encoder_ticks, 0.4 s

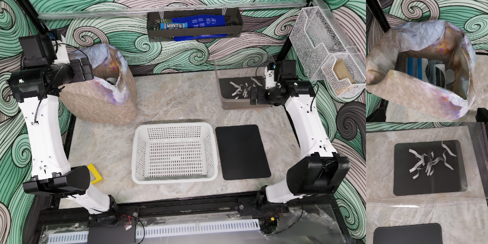R joints -5 89 86 -57 0 0, 383 -334 236, 52 -4 -85, -7 -100 0, 92. L joints 6 98 129 -70 0 0, 422 350 414, 77 8 -63, 11 -99 1, 92. Camera -88 15 919, 49 -2 -87, -7 -100 -2
1996,3059,3027,1403,2045,2046,92,2120,3166,3516,1250,2048,2044,92

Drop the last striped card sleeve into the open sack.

1996,3059,3027,1403,2045,2046,93,2120,3171,3517,1250,2048,2043,93
